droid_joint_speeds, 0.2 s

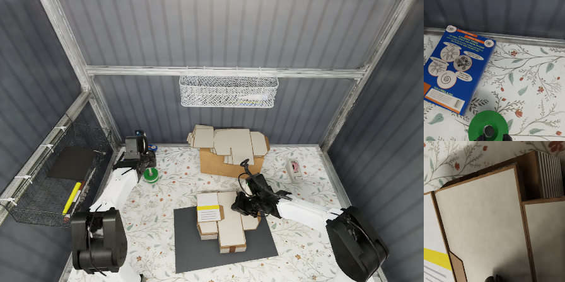R joints 34 104 62 -14 -18 51, 329 -11 78, 25 58 -78, -11 -78 -61, 0. L joints 6 97 75 -19 -4 -2, 482 369 199, 74 14 -65, 18 -98 -2, 11. Camera -84 62 902, 69 3 -72, 4 -100 0

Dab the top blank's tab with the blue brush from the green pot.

[0.00, 0.00, 0.00, 0.01, 0.00, 0.00, 1.00, 0.07, 0.08, -0.06, 0.17, 0.05, 0.03, 1.00]
